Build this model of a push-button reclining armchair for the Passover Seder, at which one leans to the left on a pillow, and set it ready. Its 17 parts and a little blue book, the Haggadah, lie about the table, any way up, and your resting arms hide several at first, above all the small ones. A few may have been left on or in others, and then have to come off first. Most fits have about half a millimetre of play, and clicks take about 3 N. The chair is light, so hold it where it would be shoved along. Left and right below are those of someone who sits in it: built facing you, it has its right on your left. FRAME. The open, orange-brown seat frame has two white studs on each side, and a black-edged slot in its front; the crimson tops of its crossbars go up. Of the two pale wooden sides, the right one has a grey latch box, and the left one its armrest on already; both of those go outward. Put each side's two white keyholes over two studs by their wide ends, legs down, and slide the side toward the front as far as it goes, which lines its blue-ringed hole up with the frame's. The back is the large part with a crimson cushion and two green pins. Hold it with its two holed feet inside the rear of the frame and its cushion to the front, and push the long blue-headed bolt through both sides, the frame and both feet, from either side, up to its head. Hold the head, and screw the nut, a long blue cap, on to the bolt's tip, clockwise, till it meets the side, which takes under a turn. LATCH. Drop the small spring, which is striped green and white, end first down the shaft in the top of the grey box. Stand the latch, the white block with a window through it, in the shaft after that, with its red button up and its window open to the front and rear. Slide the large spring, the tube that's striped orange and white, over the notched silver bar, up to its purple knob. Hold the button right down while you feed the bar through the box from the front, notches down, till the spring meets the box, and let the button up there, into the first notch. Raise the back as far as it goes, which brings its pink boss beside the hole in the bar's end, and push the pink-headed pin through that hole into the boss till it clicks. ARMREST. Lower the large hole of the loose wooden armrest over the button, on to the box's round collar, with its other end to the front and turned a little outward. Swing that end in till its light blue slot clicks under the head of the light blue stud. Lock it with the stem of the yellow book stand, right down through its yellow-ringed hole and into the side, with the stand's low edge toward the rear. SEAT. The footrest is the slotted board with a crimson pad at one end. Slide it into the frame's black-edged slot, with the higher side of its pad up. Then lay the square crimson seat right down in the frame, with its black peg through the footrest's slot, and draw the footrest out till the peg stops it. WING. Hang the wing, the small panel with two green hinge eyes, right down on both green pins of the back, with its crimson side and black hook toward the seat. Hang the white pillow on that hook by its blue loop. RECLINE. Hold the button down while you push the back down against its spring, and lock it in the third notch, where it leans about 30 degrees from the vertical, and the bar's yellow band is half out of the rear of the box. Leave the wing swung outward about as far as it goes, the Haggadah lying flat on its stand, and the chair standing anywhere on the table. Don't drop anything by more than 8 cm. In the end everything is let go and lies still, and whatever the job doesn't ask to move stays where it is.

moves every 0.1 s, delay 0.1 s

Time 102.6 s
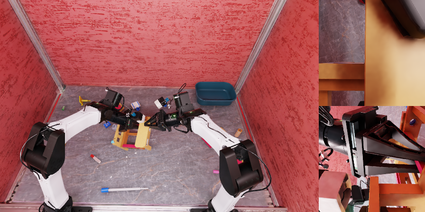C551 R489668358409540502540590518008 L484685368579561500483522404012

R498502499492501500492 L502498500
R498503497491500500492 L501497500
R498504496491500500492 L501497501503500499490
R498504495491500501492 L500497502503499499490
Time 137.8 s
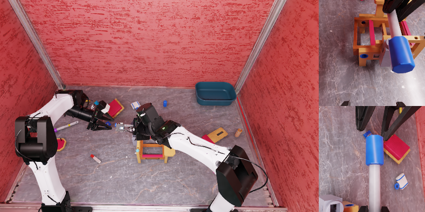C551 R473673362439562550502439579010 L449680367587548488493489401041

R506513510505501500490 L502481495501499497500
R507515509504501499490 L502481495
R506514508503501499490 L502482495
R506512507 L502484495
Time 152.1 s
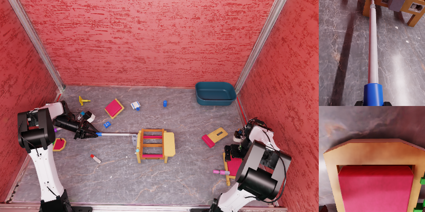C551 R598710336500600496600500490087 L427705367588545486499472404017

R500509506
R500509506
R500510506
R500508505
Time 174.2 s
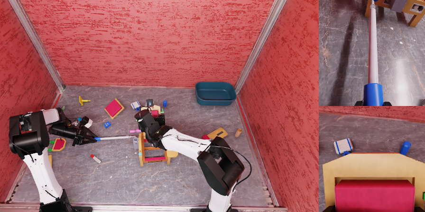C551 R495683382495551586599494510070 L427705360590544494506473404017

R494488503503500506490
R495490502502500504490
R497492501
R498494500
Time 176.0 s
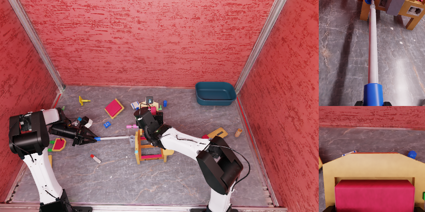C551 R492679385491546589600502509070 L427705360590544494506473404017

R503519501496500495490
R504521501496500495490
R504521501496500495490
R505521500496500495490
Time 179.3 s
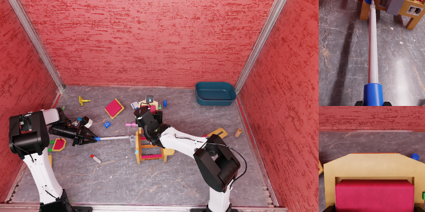C551 R491680387491544589600504508070 L427705360590544494506473404017

R501501495500497499490
R501499495500497499490
R500498495501496499490
R501498495500497499490
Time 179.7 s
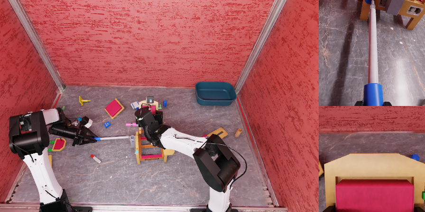C551 R491680387491543590600505508070 L427705360590544494506473404017

R501499494500497499490
R502499494499497498490
R502500494499497498490
R502500494499497498490
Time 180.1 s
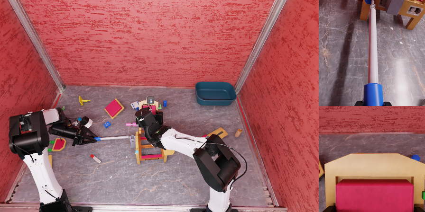C551 R492680387490542590599506508070 L427705360590544494506473404017

R502500494499497498490
R503499493499497498490
R503499493499497497490
R504499493499497497490
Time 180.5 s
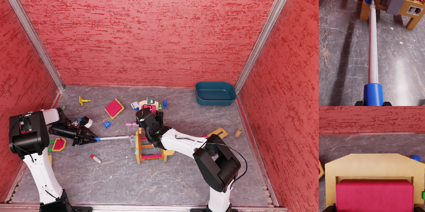C551 R492680388490541590599507508070 L427705360590544494506473404017

R504499494498497497490
R504499494498497497490
R504499494499497497490
R505498494499498497490
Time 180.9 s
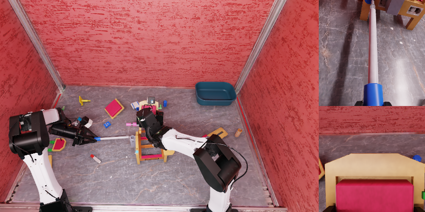C551 R492681388489541590599508509070 L426705360590544494506473404017

R505499493499498496490
R505498494499498496490
R505498494499498496490
R505498494499498496490
R505498494499498496490
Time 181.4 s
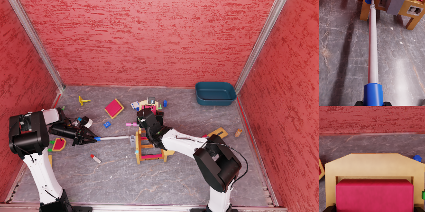C551 R492681388488541591599508509070 L426705360590544494506473404017

R504498494499498496490
R503498495499498497490
R501498497
R498491501
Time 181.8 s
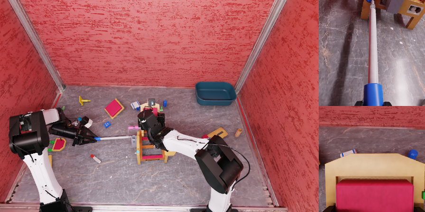C551 R494683385489545589599502511070 L426705360590544494506473404017

R498488502502501504490
R498488502503501504490
R498488503503501504490
R497487503503501505490
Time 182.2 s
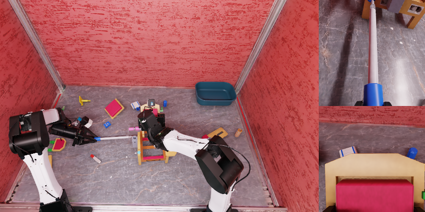C551 R494684385489546588599501512070 L426705360590544494506473404017

R497487503503501505490
R497487504503501505490
R497490502503501504490
R497493501503502502490
R497495501503502502490
R499498501503502501490
R501501501503503499490
R501501500503503499490
R501501501503503499490
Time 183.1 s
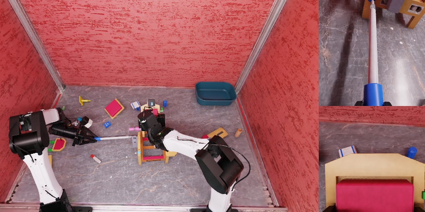C551 R494684385490546588599500511070 L426705360590544494506473404017

R500500502503503500490
R499499502503503501490
R499499502503502501490
R499499502503502501490
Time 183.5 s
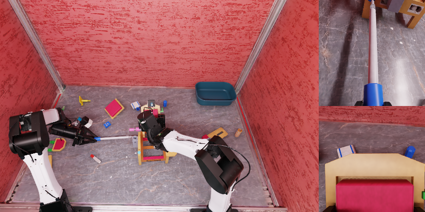C551 R495684384491546588599499511070 L426705360590544494506473404017

R499499502503502501490
R499499503
R498499503
R498500503
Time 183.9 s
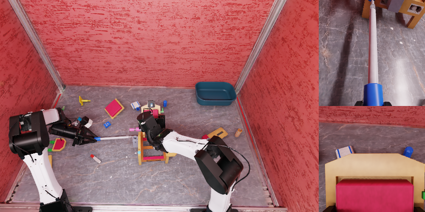C551 R495684384493545589600499509070 L426705360590544494506473404017

R498500502
R498499502
R498499501
hold
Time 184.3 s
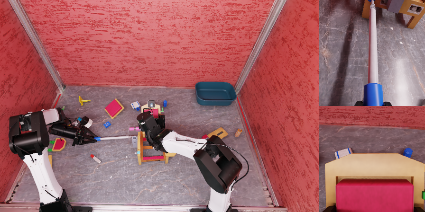C551 R495684385493544590600499508070 L426705360590544494506473404017

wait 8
R499500500 L502500501
L504500501
R499501500 L505501502500501500490
R500502500 L506500503
R500502500 L505500504
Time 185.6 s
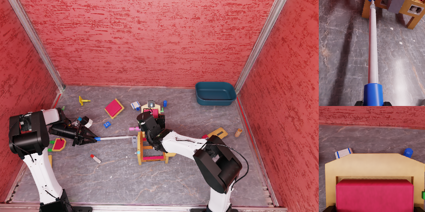C551 R495684385493544590600499508070 L427705360590544493507472404017

R500503500501500500490 L506500504502502501490
R500503500 L506501505503502501490
R501504500 L506501506503502501490
R502504500 L504501506503501501490
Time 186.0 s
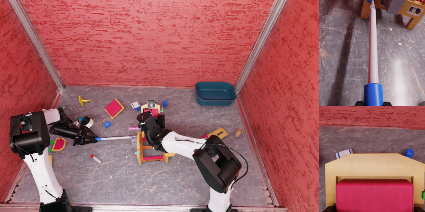C551 R494684385493543590600500508070 L427705360590544492506471405017

R502504499 L503500506503501501490
R502504499 L502500506503501501490
R502504499 L502500505503501500490
R502503499 L502500505504501500490
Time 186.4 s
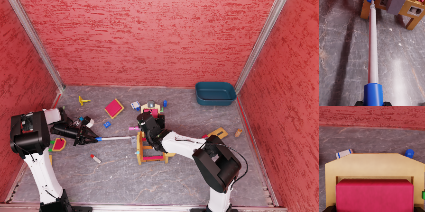C551 R494685385492543590600500508070 L428705360590544492506470405017

R502503499 L502500505503501500490
R501502499 L501500505
R501502500 L501500504
hold
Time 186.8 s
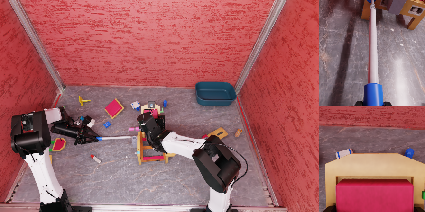C551 R494685385492543590600500509070 L429705361589545492505473404017

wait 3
L502501500
L504501500
L505501500
L506501500
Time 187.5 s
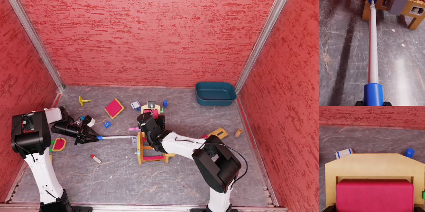C551 R494685385492543590600500509070 L429705362589545492505474404017

L506501500
L506501499
L506501498
L505501498
